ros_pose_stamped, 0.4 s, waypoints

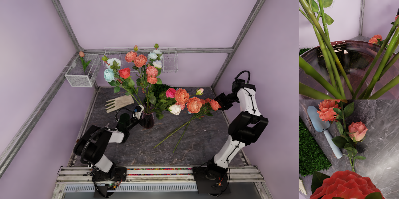R 391 -404 180, 26 29 -92, -77 -51 -38, 48. L 345 76 172, 66 -75 -6, -75 -66 1, 66. Camera -120 59 880, 63 0 -78, -1 -100 0
right_pose: {position: {x: 0.3912, y: -0.4042, z: 0.1804}, orientation: {x: -0.868, y: 0.455, z: -0.051, w: 0.192}}
right_gripper: {position: 0.0476}
left_pose: {position: {x: 0.3455, y: 0.0756, z: 0.1716}, orientation: {x: 0.663, y: -0.299, z: 0.624, w: 0.285}}
left_gripper: {position: 0.0660}

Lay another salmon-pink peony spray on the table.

right_pose: {position: {x: 0.3693, y: -0.3987, z: 0.0505}, orientation: {x: -0.854, y: 0.503, z: 0.107, w: 0.082}}
right_gripper: {position: 0.0418}
left_pose: {position: {x: 0.3454, y: 0.0755, z: 0.1716}, orientation: {x: 0.663, y: -0.299, z: 0.624, w: 0.286}}
left_gripper: {position: 0.0630}
